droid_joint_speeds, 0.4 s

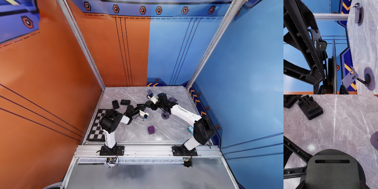R joints 31 94 67 -16 -13 -10, 372 -31 167, 50 58 -64, 75 -66 -1, 59. L joints -29 109 38 70 27 91, 368 15 147, 56 -83 -1, -1 1 -100, 18. Camera -114 55 885, 64 0 -76, 0 -100 0

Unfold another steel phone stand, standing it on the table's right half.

[0.00, 0.00, 0.01, -0.02, 0.01, 0.01, 0.54, 0.00, 0.00, 0.00, 0.00, 0.00, 0.00, 0.81]
